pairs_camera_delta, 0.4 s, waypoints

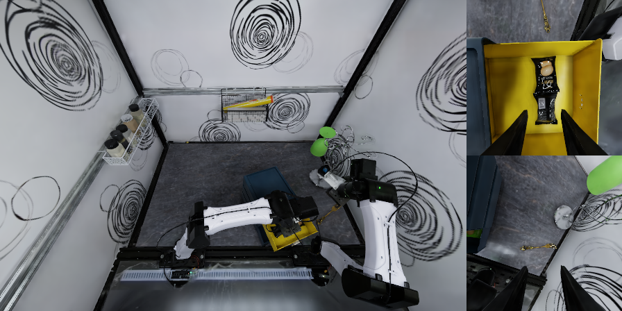R 429 150 693, 12 22 97, 76 -65 5, 50. L 216 273 655, 33 50 80, 33 73 -59, 51. Camera 893, 0 -65 -76

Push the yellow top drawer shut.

R: position x=+0 y=+0 z=+0 rotation rx=-0.2 ry=+0.2 rz=+0.3 grip=+1 | L: position x=-5 y=-8 z=-14 rotation rx=+1.5 ry=+3.0 rz=-2.0 grip=-4
